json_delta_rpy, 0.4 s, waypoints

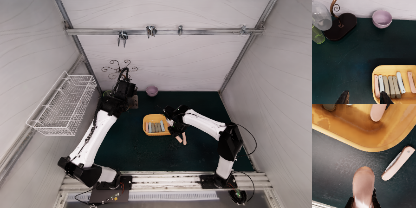R 250 -68 120, 1 -3 -100, 47 -88 3, 20. L 347 202 346, 73 -2 -69, 1 -100 4, 38. Camera -124 68 879, 64 -1 -77, -1 -100 0

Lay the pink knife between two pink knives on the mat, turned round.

{"right": {"position": {"x": -110.3, "y": -45.7, "z": -38.1}, "rotation": {"roll": -0.7, "pitch": 5.2, "yaw": 21.8}, "grip": 0.17}, "left": {"position": {"x": 9.2, "y": -84.4, "z": -127.5}, "rotation": {"roll": 3.9, "pitch": 18.6, "yaw": 6.7}}}
